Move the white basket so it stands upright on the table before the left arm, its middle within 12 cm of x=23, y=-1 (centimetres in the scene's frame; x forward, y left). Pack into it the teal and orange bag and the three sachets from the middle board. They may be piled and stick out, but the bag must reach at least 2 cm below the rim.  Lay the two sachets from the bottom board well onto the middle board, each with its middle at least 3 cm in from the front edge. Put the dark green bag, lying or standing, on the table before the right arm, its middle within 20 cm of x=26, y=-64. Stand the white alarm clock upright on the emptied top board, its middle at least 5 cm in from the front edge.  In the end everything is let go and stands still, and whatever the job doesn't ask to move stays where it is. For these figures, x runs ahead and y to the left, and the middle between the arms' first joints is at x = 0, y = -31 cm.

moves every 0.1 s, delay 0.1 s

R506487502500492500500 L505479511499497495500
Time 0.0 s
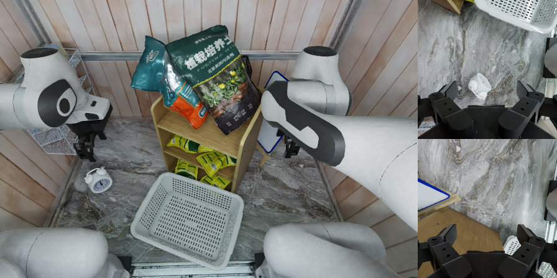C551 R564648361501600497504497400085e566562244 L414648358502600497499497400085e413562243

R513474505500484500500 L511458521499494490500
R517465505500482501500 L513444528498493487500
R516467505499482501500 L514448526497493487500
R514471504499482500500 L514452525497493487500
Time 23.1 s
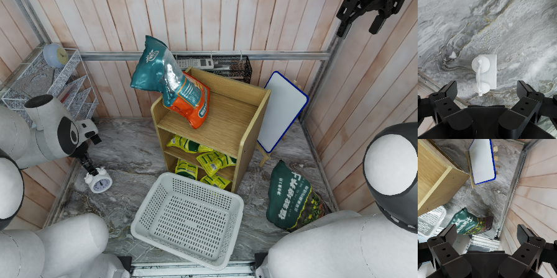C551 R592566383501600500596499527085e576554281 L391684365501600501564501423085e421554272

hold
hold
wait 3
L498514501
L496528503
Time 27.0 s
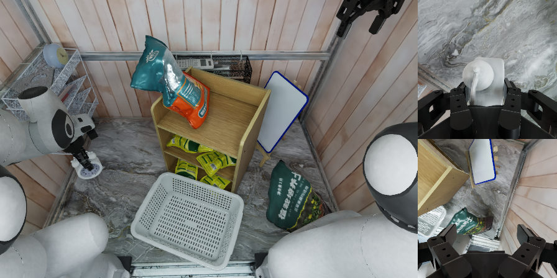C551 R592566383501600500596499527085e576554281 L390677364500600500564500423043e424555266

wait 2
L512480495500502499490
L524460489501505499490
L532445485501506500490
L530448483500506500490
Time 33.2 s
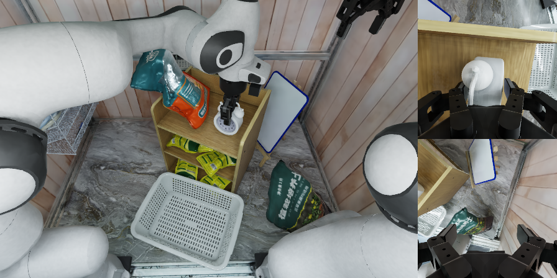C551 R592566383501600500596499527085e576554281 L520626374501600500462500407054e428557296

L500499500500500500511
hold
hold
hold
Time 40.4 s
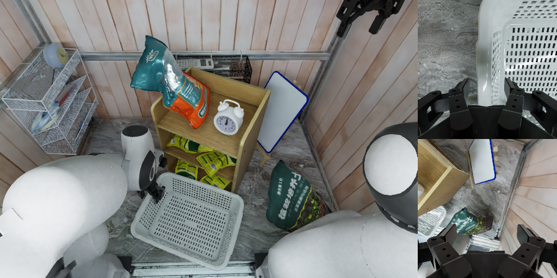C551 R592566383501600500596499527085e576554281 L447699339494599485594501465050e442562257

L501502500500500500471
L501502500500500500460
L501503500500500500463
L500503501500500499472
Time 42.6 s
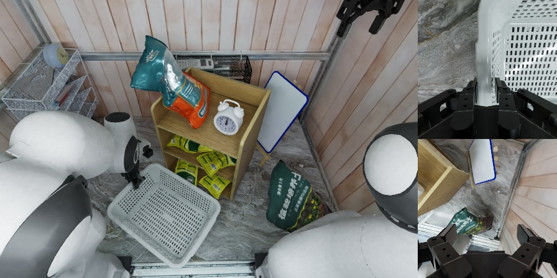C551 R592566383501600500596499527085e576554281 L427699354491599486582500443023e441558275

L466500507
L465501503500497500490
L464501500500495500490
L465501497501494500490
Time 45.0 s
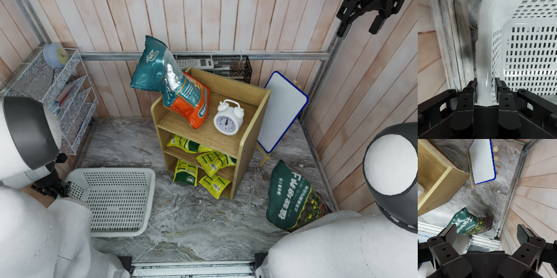C551 R592566383501600500596499527085e576554281 L364700340500599484600500500023e424555291

L496504496
L498504497
L499503497500499500524
L499502497500499500524
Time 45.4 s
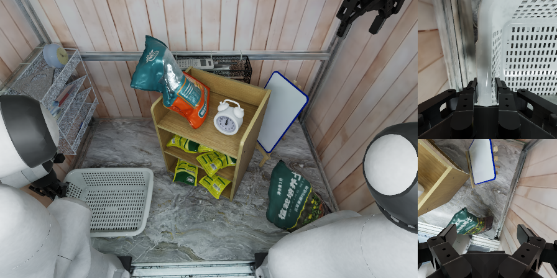C551 R592566383501600500596499527085e576554281 L363700339500599484600500500023e423555292

L500502497500499500524
L500501500500500500516
L499500501500500500506
hold
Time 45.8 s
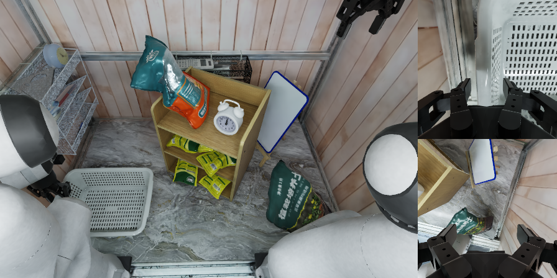C551 R592566383501600500596499527085e576554281 L363700338500599483600500501046e423555292

hold
hold
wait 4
R491504495500495497500 L500486503
R482508489500491494500 L501471505
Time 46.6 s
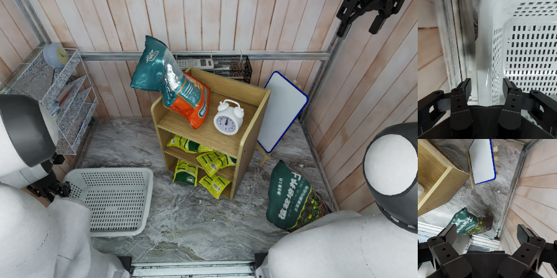C551 R591566383501600500596499529085e576555280 L362700338500599483600500501046e424555291

R481509488500492493500 L502468505
R485509489500492494500 L508470501503500498500
R488509491500491493500 L510472497505500495500
R483510490501491492500 L510466496506500495500
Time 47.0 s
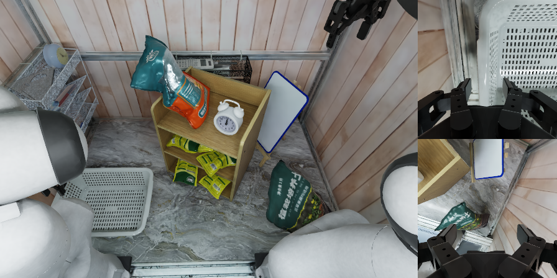C551 R584569378509600499591492541085e577555273 L364688340502599485600499502046e436557285

R482509489501491493500 L514465496507500495500
R486509489500491494500 L517468496508500494500
R487509491500491493500 L517468493509500493500
R490506494500494495500 L512478495506501496500
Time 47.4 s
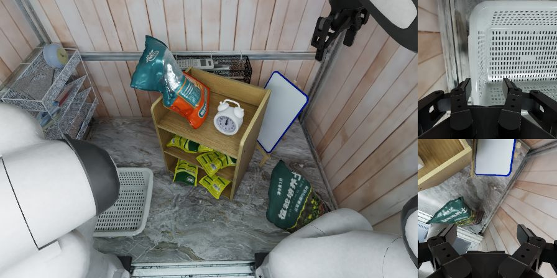C551 R577573374519598501583483553085e579556267 L368674338509599494600491502046e449562275

R489506493500494495500 L513478496506501495500
R489506492500492494500 L514475496507500494500
R483509489500490493500 L517465495509500493500
R488507493501493495500 L513475496506500496500
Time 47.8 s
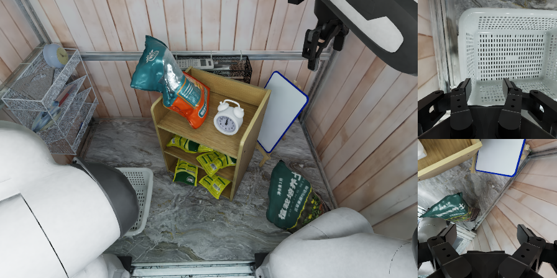C551 R571575370526596503575477562085e580557263 L373663336516599503599484501046e456567267

R492506494501494495500 L514479499505500495500
R489506493500492494500 L514475500506500494500
R482508489500490493500 L518464498508501493500
R489506493500494495500 L514475498506501496500
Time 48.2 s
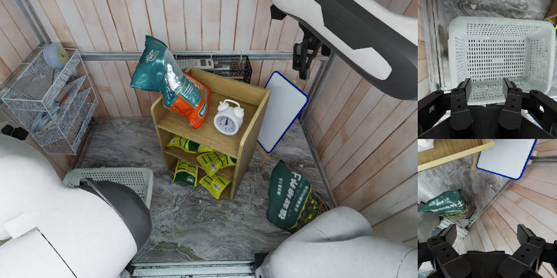C551 R565578367533594506566472570085e581558259 L378652334524597510597476500046e461571262

R493506494501494495500 L515480503505501495500
R489507494501492494500 L517477507505501494500
R482509490501490493500 L521466508506501492500
R489506492500494496500 L515476505504501495500
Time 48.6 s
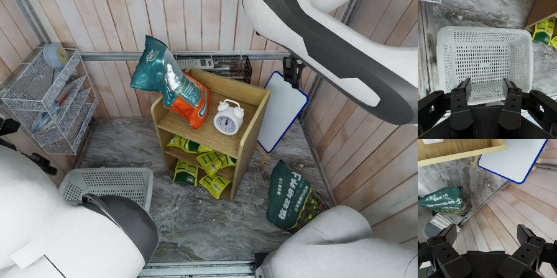C551 R560581363540591511555467577085e583559257 L384642335531594517595469498046e463574257

R492506495500494496500 L516481508503501495506
R489508494501493495500 L519479512504502494506
R482511491502491493500 L524470515504502492500
R489507493501494495500 L515479510503501494500
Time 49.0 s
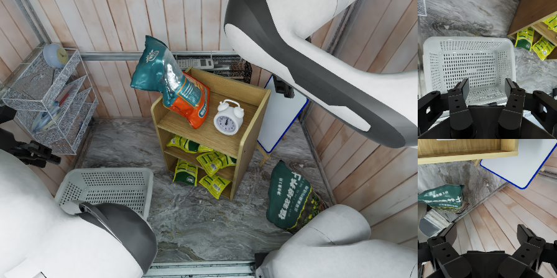C551 R555584360545588515544464582085e584560255 L391633338538590520592462495052e463574255

R491507495501494496500 L515483513502502494500
R488510494502493495500 L519481517502502493500
R483513490503492494500 L522476519502503493500
R481516488503492493500 L521477520501503494506
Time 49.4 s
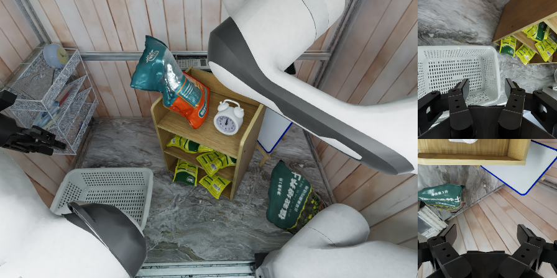C551 R549587357549585521533460585085e586561252 L398624344547586521588454492052e459572254

R481516491503491493500 L521479521501503493506
R486512494502494495500 L515486516501502495505
R486514493503494495500 L514486516501502495500
R483516492503492495500 L518484518501502494500
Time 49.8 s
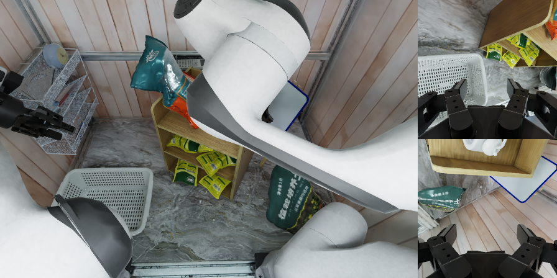C551 R542593353554579529521455587085e587563250 L405617351554582520584447490058e455569256

R476524489505491493494 L524479526500503493506
R477525489506493494494 L522480527499504493506
R480523493506493495494 L521482526499504493507
R480524492506493495500 L520483527499503493500
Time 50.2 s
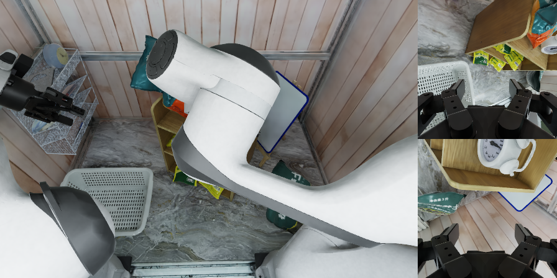C551 R533602349556573539506449586078e589564249 L413611360562577516579440487064e449565259

R481526491507494495500 L522483527499503493505
R481526492507495496500 L522483526499504493500
R480527495508496497495 L521482526499504493506
R480527495508496497495 L521482527499503494500
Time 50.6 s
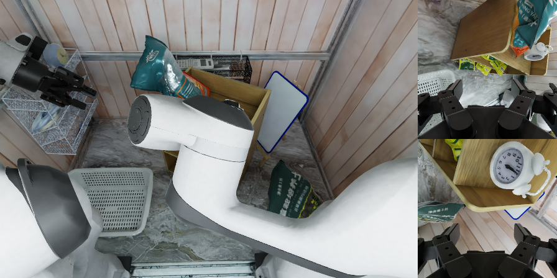C551 R525613345557565550496441581076e588564249 L421604371569571511572432485070e441560264

R481528495508496497494 L521482526500503494506
R482528495508497498500 L522483526500503493500
R483529496508497499500 L521483527499503493506
R483530497509498499500 L521483527499504493500
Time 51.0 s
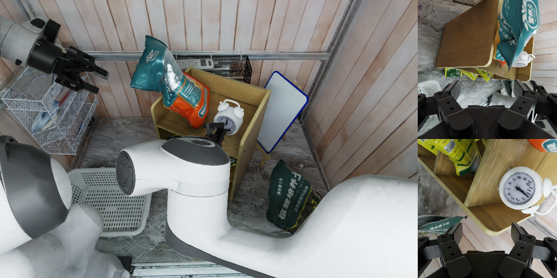C551 R517625343557557560490433573069e584562251 L430598381576565507565426484077e434557271

R483529497509498499494 L521482527499504494505
R482529496509498499494 L521482526499503494500
R483529497509498499494 L521483527499503494505
R484529497509498499500 L521483527499503493500
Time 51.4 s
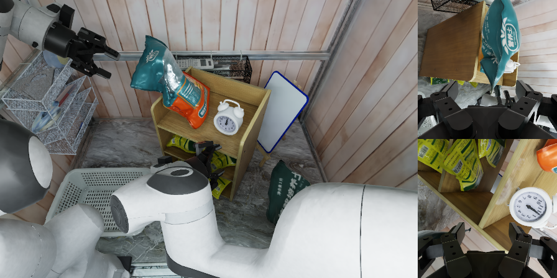C551 R510637341556548568488424564062e575559255 L438591392581558502558420483082e426555279

R483530497509498499495 L513489516499502496500
R482529498509498499500 L504495505
R482529497509498499494 L500498497
R482529497509498500500 L502499498
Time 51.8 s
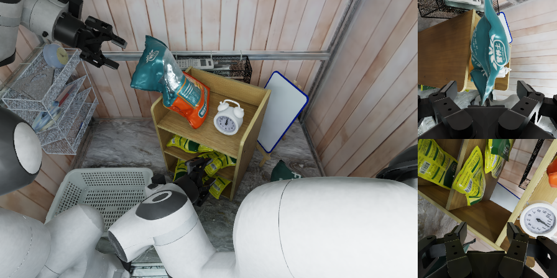C551 R504650339555538575485417554057e563556263 L442588398584555499554418483085e421554284

R489516498506499500500
R490514499505499499500
R489513499506499500500
R488520496506498500500
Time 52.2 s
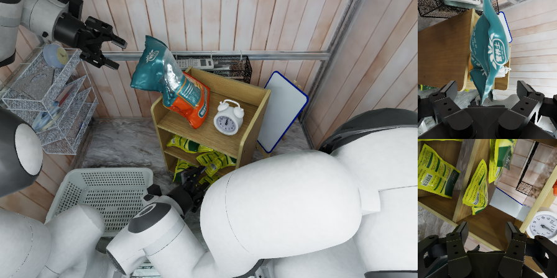C551 R499657338554531579484413546053e551555274 L442588397584555499554417483085e421554284

R494513500503500500500
R494505501503499500494
R493505499503499500494
R493510497503499499500
